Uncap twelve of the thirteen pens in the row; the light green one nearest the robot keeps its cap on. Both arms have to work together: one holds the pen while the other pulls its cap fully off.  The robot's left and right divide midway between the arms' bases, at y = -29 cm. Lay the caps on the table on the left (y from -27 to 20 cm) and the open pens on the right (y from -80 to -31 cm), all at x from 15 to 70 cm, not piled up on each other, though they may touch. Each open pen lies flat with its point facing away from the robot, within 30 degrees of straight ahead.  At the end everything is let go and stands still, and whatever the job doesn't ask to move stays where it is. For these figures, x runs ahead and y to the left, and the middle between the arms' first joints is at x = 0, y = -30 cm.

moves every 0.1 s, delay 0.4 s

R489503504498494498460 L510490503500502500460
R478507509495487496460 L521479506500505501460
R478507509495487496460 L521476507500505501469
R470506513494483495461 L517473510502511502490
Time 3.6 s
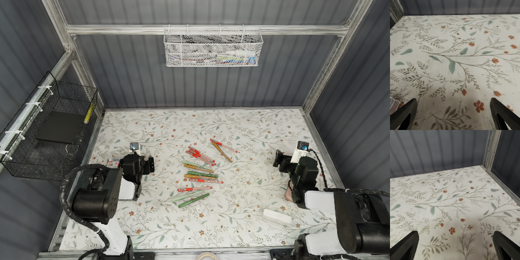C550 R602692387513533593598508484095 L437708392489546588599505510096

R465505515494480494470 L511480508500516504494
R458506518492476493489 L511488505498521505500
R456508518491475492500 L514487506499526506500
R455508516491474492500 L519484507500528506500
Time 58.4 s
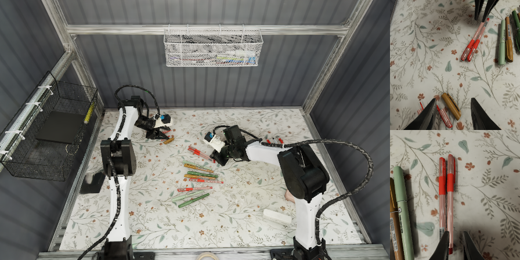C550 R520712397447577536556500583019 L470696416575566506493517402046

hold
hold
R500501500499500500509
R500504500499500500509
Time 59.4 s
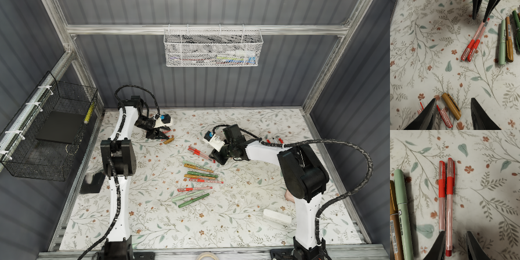C550 R520712398447577536555500583028 L470696417575566506493517402046

R501511499498501499495
R502512498
R503515498
R503518497497501498500
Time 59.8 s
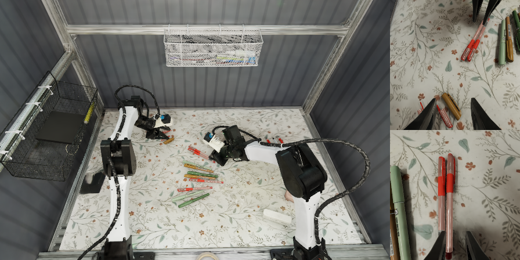C550 R520714398447577535555500583024 L470696417575566506493517402046

R504517496497501498500
R504514496497501498500
R504510496498501498500
R504510496498501498500
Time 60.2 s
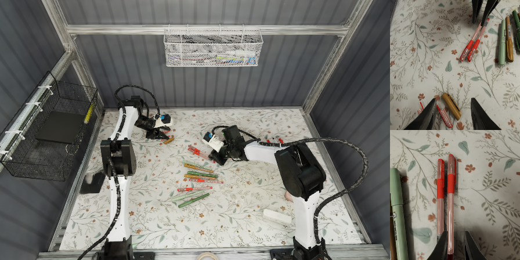C550 R519715399446577535555500583022 L470696417575566506493517402046

R504510496498501498500
R504510496498501498500
R504510496498501498500
R505510496497501498500
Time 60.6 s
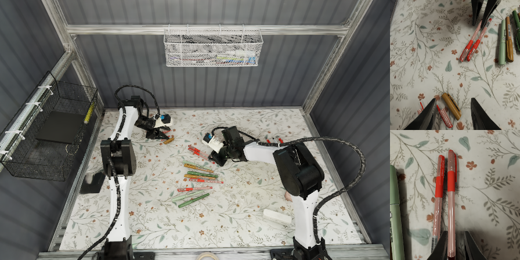C550 R519716399446577535555501584022 L470696417575566506493517402046

R505510495497501498500
R505509495497501498500
R505509495497501498495
R505509495497501498495
R505509495497501498494
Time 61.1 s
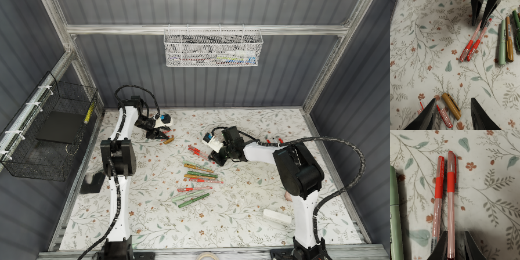C550 R519716399446576535555500584022 L470696417575566506493517402046

R505509496497501497494
R506509496497501497494
R506509497497502497495
R507509497497502497495
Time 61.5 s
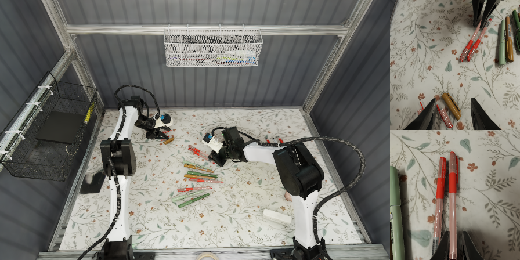C550 R518716399445576535554501584016 L470696417575566506493517402046

R507509497498502496495
R507509497497502496495
R507509498497502496495
R507509497497502496495
